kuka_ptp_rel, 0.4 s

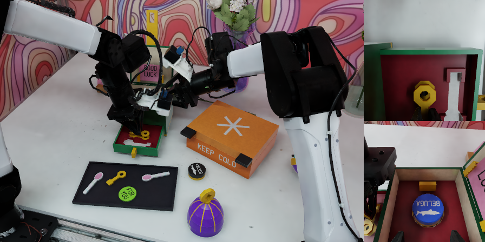R joints 31 130 96 -15 -56 -44, 391 88 103, -9 90 -43, 99 11 1, 44. L joints -25 101 67 -48 12 59, 296 131 53, 4 -25 -97, -99 -12 -1, 6. Camera -243 -130 566, 74 20 -64, 26 -97 0

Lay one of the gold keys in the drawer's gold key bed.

R: GRIP(44.5)
L: PTP_REL {A1 0.27, A2 0.04, A3 -1.51, A4 2.02, A5 1.04, A6 0.43}
L: GRIP(0.0)
